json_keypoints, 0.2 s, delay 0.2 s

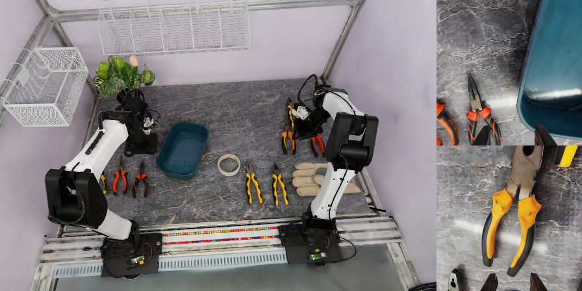R 363 -333 63, 3 29 -96, 14 -95 -28, 26. L 299 241 130, 19 -7 -98, -11 -99 5, 34. Camera -178 8 898, 53 -2 -85, -6 -100 -1
{"right": {"points": [359.2, -367.6, 177.9, 359.2, -311.3, 69.5, 365.9, -355.2, 56.5]}, "left": {"points": [276.4, 249.8, 247.2, 296.0, 214.1, 131.1, 302.2, 267.8, 128.3]}}

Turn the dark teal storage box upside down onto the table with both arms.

{"right": {"points": [345.8, -365.5, 258.6, 348.8, -310.2, 149.6, 355.8, -354.3, 137.3]}, "left": {"points": [332.0, 243.7, 245.0, 353.7, 188.7, 137.1, 371.8, 239.3, 128.6]}}
